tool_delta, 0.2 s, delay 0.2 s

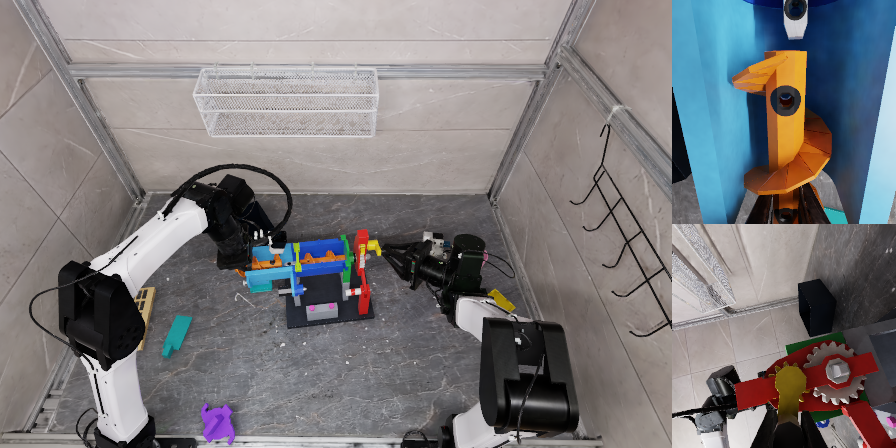R 120 685 498, -79 17 58, 2 97 -25, 16. L -210 721 487, 14 99 8, 13 6 -99, 17. Camera 873, 0 76 65, 100 0 0

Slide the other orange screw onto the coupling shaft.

R500500500500500500497 L503505506496499499483
